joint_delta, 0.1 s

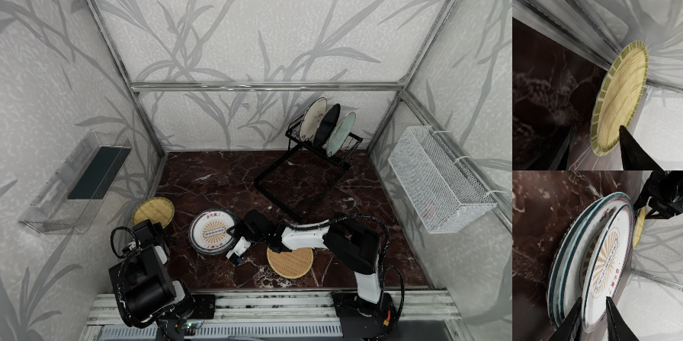R joints 60 115 62 18 -8 -97, 242 160 58, 29 77 -57, 17 54 82, 24. L joints 34 77 15 22 3 -87, 265 470 29, 66 38 -65, 56 32 76, 48. Camera -120 65 883, 64 0 -77, -1 -100 0

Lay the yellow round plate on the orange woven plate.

R501492549375507494501 L498560525558499497501
